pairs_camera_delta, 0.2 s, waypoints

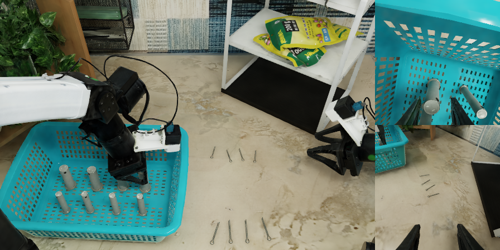R 275 41 800, -77 -3 63, 51 -62 59, 50. L -96 98 796, 33 63 70, 15 70 -70, 41. Camera 713, -2 -69 -72

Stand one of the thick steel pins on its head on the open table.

R: grip=-1 | L: position x=+0 y=+9 z=+14 rotation rx=+0.6 ry=+0.1 rz=-0.9 grip=-1
